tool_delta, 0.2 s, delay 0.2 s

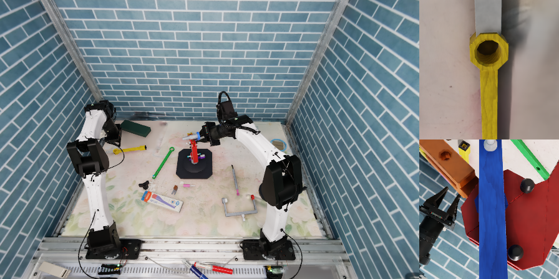R -45 618 534, -78 60 17, 24 54 -81, 14. L -475 766 637, -3 100 9, -19 -10 98, 38. Camera 861, 1 76 65, 100 -1 0

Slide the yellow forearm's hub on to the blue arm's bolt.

R500500500500500500486 L497506530496500500501
